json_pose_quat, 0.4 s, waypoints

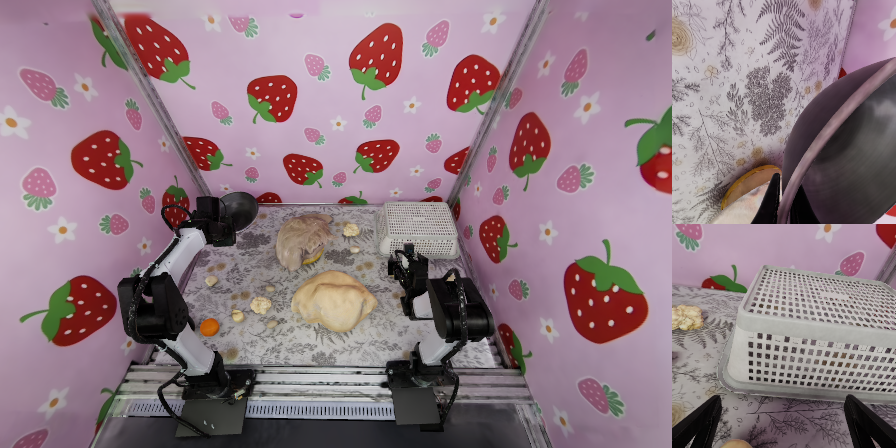R 370 -325 92, 95 -9 -30, -6 -99 13, 93. L 459 312 173, 59 0 -81, 81 1 59, 7. Camera -133 -60 899, 64 -1 -77, -4 -100 -2
{"right": {"position": [0.370, -0.325, 0.092], "rotation": [0.069, 0.806, 0.015, 0.588], "gripper": 0.093}, "left": {"position": [0.459, 0.312, 0.173], "rotation": [0.220, 0.670, 0.675, 0.215], "gripper": 0.007}}

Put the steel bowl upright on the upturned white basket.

{"right": {"rotation": [0.070, 0.805, 0.015, 0.589]}, "left": {"position": [0.442, 0.248, 0.228], "rotation": [0.280, 0.705, 0.606, 0.239], "gripper": 0.000}}
